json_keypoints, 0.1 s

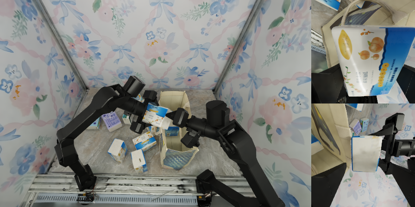R 185 -124 394, 53 73 -42, -20 59 78, 86. L 220 -46 353, 13 -68 -72, 82 -33 46, 72. Camera -126 -51 867, 63 1 -77, 3 -100 1
{"right": {"points": [120.4, -211.4, 444.8, 194.9, -155.0, 352.8, 174.2, -92.3, 435.2]}, "left": {"points": [204.7, 36.2, 439.4, 258.3, -60.9, 374.4, 182.4, -30.4, 331.8]}}

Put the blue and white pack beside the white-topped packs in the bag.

{"right": {"points": [120.3, -211.3, 444.8, 194.9, -155.1, 352.7, 174.1, -92.1, 435.4]}, "left": {"points": [204.6, 36.2, 439.4, 241.4, -54.1, 364.9, 199.2, -37.2, 341.2]}}
